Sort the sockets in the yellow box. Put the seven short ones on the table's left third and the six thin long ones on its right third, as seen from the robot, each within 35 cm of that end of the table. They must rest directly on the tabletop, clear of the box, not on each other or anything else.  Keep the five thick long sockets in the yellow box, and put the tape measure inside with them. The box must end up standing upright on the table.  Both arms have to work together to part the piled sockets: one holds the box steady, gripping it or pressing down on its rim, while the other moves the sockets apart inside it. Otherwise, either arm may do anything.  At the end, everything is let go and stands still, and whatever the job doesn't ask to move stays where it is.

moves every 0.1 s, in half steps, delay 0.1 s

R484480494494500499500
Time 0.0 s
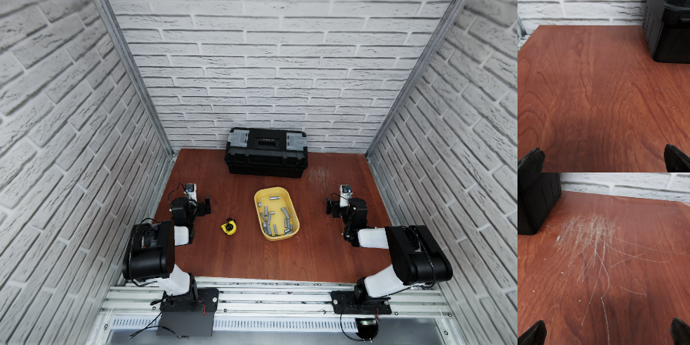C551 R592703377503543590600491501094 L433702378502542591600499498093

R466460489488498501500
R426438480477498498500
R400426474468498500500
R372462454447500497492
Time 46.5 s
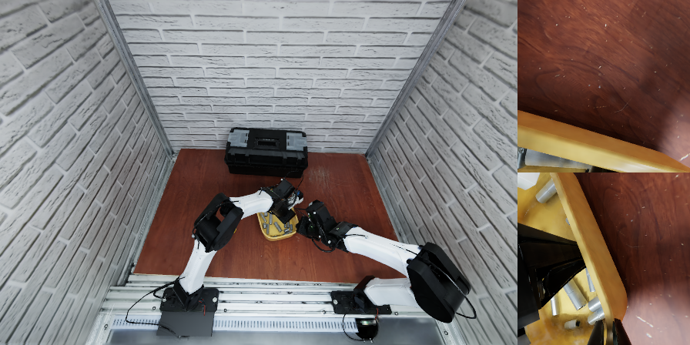C551 R542707345463580547585550482008 L537717360544589510554483418000

L495506496
L495504496
L487508506496500508500
L480514516495500511500
L475518524494500516500
L470522530495502518500
L463522537495500521500
L457522536496500522500
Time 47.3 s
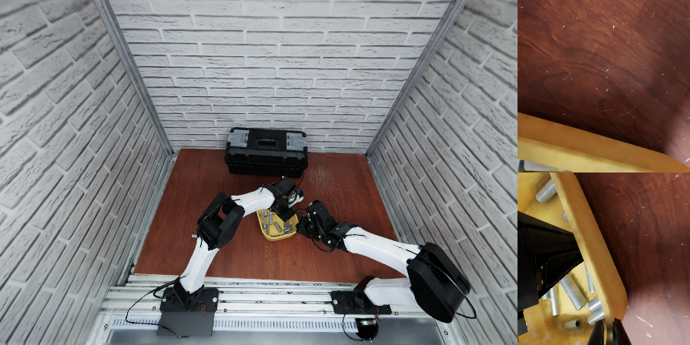C551 R542707345463580547585550482008 L537718363541591509555483418000

L465512519495502518500
L475500510496504512500
L477500506497502509500
L478500507498500508500
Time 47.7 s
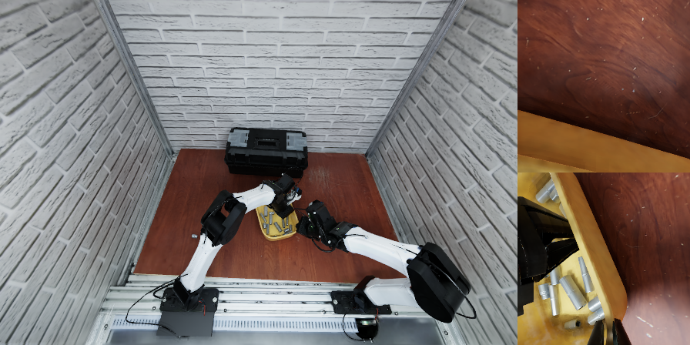C551 R542707345463580547585550482008 L534720365536593507555485418000

L478478507500500507500
L478458507499500506500
L484418508
L496380505
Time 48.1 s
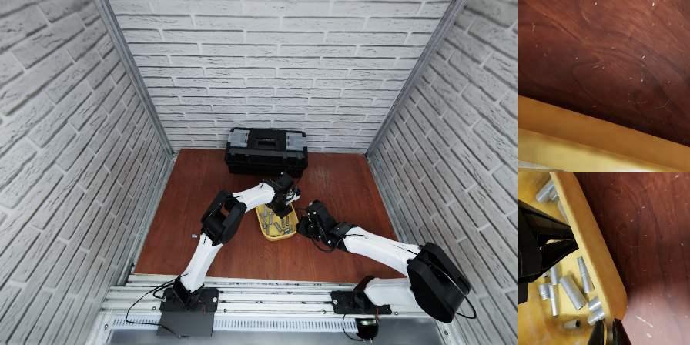C551 R542707345463580547585550482008 L531720365531595505556486419000

L489362491500516507500
L469364468498528518500
L422398427488554542540
L383436395475574560540
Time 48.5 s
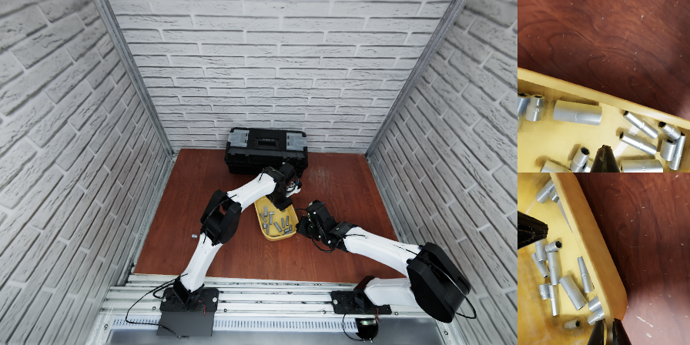C551 R542707345463580547585550482008 L528705367524597504553491415007

L377462390469576562532
L391472395467572554508
L433474427475550534500
L467472455484532516500
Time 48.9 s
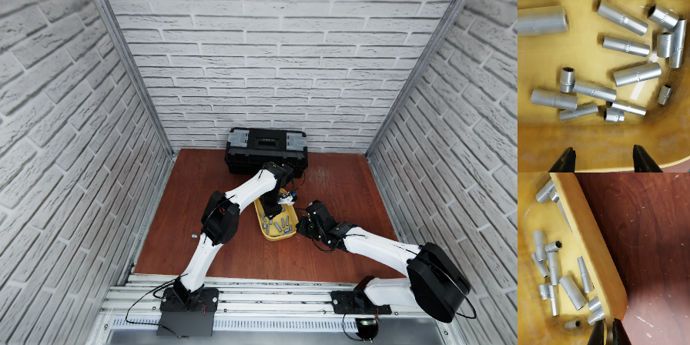C551 R542707345463580547585550482008 L510702353490599487524490403046

L490472475492516503500
L504470485498510497500
L509470489498506494500
L511470488500504493500
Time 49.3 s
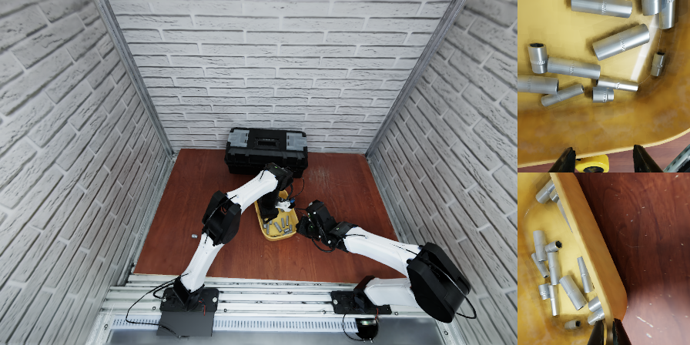C551 R542707345463580547585550482008 L508702351485598484519487403046

L510474490500504493500
L508480490
L506482494
L506482498
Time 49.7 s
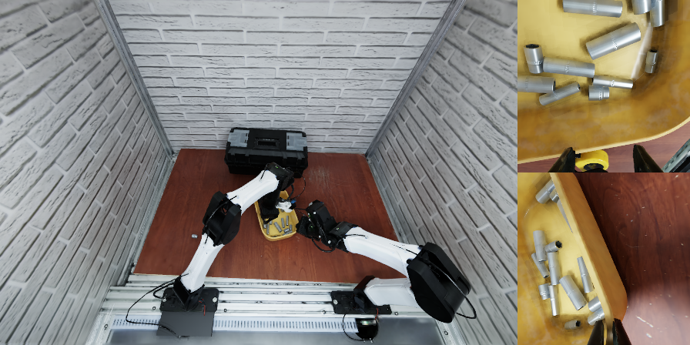C551 R542707345463580547585550482008 L508701350485598484516487402046

L506482498501498494500
L504484499
L503488501
L500496500
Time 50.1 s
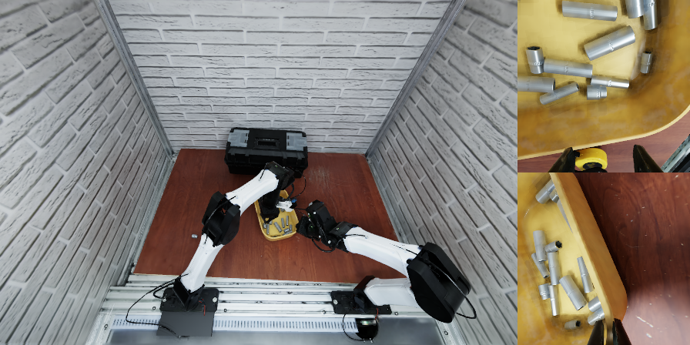C551 R542707345463580547585550482008 L509699350487598484516487402046

hold
hold
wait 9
L503502501503490501495
L506500501503480501495
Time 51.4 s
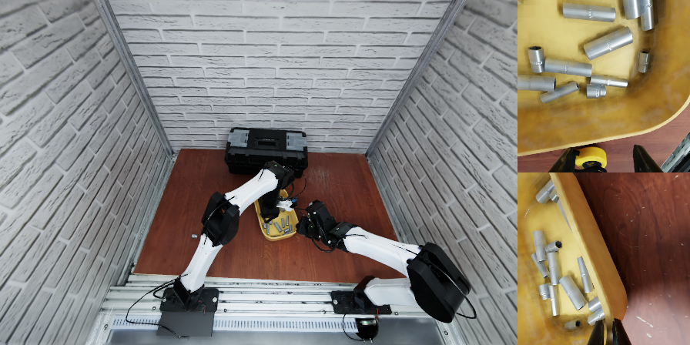C551 R542707345463580547585550482008 L509698350488598485516487402046

L513500501508458502500
L517498500510438500500
L526498499513414501500
L530496499514396500500
